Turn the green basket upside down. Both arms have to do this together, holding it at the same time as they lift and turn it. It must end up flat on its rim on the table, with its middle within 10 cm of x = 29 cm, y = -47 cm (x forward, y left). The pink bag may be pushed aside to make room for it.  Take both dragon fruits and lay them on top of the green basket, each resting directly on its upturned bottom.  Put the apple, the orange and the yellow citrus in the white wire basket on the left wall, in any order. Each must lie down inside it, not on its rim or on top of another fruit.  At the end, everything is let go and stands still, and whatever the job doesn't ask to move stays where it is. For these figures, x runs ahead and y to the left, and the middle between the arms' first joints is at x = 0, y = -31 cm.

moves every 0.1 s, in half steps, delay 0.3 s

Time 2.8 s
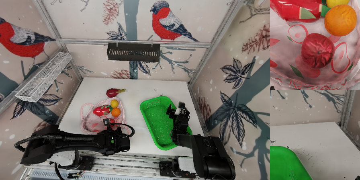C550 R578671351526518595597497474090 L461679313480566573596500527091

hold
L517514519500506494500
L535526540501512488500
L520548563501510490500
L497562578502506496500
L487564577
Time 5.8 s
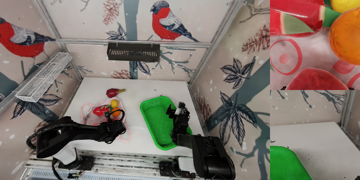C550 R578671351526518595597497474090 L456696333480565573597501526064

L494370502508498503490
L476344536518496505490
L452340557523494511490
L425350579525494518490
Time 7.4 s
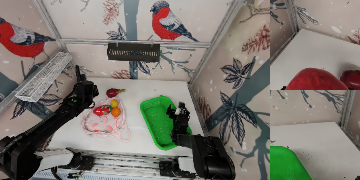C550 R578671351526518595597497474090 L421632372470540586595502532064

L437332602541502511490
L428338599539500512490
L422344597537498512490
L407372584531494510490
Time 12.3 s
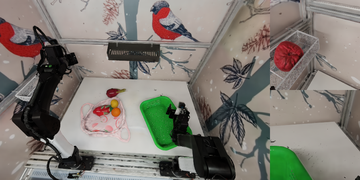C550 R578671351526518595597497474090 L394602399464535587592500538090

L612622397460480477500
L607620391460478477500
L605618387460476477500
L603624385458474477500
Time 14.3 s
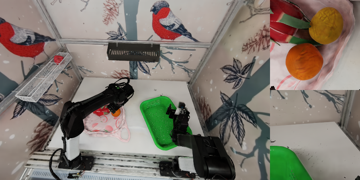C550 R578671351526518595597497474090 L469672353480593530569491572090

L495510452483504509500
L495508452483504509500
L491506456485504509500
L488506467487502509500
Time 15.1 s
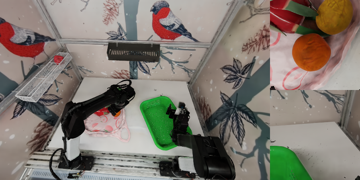C550 R578671351526518595597497474090 L470673348479595524570497572090

hold
hold
hold
hold
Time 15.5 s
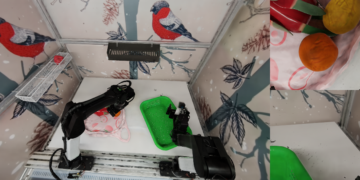C550 R578671351526518595597497474090 L469674347477595522570500572090

L500496502
L500496502
L502496502
L502496504
L502496504
L507514520506502496500
L514532535511504491500
L502562538510504493500
L488584539506504496500
L480586537
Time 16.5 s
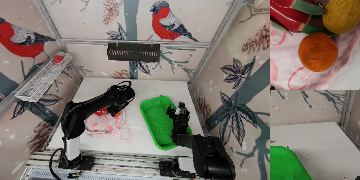C550 R578671351526518595597497474090 L470676348478595523570498572090

L480584537504500498500
L488578531502502500500
L488576525498502502500
L489562517
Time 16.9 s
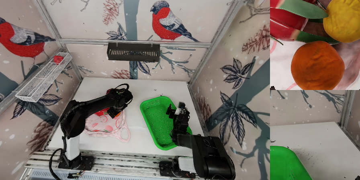C550 R578671351526518595597497474090 L465687350479595524569497572090

L489546513496502504500
L495530510
L497524508
L496522506
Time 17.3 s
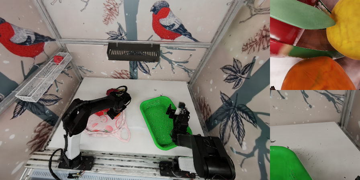C550 R578671351526518595597497474090 L464695352479595524569498572090

L496520506
L494520506498502502460
L494520504498502504460
L494518504498502502460
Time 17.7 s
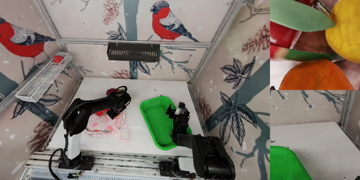C550 R578671351526518595597497474090 L464696353479595524570497572090

L496514502498500502460
L496512502498500502460
L496512502498498502460
L496512500
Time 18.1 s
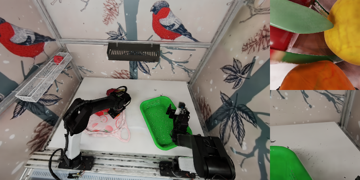C550 R578671351526518595597497474090 L464697353479595524570498571073

L496512500
L496512500
L496512502
L496512500
L496512500
L496512500
L496512500
L496512500
L496512500
L496512500
L496512500
L496512500
L498486500
L498460498
L494414500502502502490
L490372503508504501490
L471334514520510503490
L449304523532514504490
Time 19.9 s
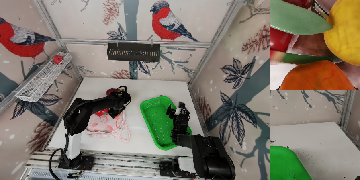C550 R578671351526518595597497474090 L463696353478595523570499571073

L420296527545518511490
L402302528549520517490
L391314521552520523490
L387326515550518529490
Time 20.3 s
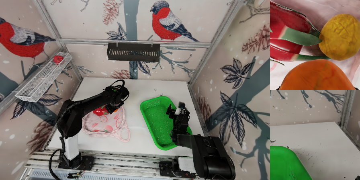C550 R578671351526518595597497474090 L458674357479592534574492567073

L387332519548514533490
L392330529550512533490
L390330541548506535490
L393328547547502537490
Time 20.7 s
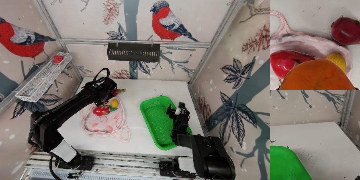C550 R578671351526518595597497474090 L442650359474579555580487558073

L393322547545498539490
L395308543547496539490
L390300527545492539490
L385296512545488539490
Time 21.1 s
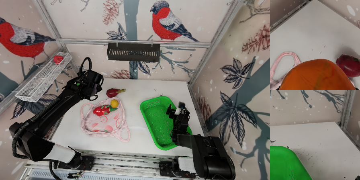C550 R578671351526518595597497474090 L424632367461564566583492556073

L376306502541484537490
L369318494536482534490
L364352501530480526490
L364382511525482518490
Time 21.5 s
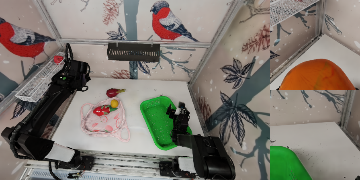C550 R578671351526518595597497474090 L408614372448548571581500559073

L370418529521484511490
L377444544516488505490
L385456548514492501490
L391454545516494501490
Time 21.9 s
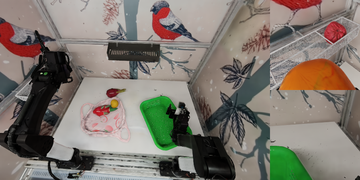C550 R578671351526518595597497474090 L380598374431535563569506572073

L422466533516498497490
L450480525516500495490
L489496517513504491490
L509504509511506489490
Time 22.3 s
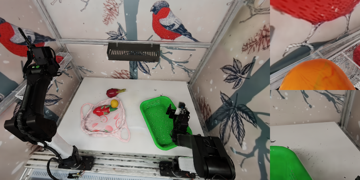C550 R578671351526518595597497474090 L358601381425538554561508579073

L520510505511504489490
L522524501509504487490
L524524496509504489490
L524532496503504488490
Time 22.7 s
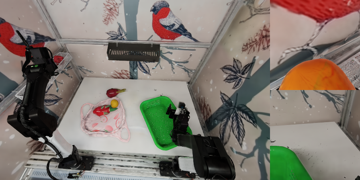C550 R578671351526518595597497474090 L355606383426541554561508578073

L520526495501502490490
L512516493501502490490
L507512491501500492490
L505504490502500494490
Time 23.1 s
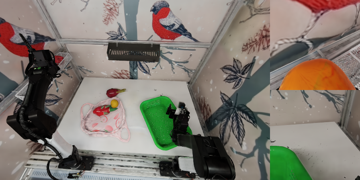C550 R578671351526518595597497474090 L357610384428541556563504578073

L503496490
L503496490
L503496490
L503496490
